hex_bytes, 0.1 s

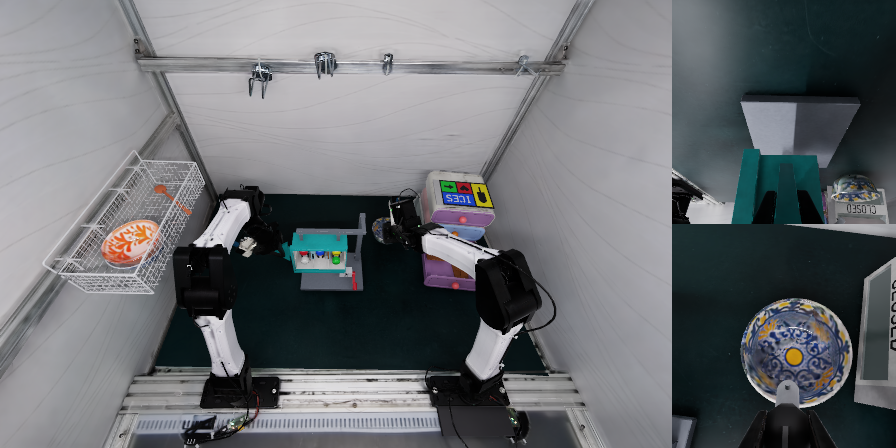R 205 738 596, -7 72 69, 99 -2 12, 25. L -165 721 486, 42 91 -2, 0 2 100, 10. Camera 865, 1 76 64, 100 -1 0

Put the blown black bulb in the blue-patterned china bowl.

84682C8858127BD802D8B800800800800800800FFF
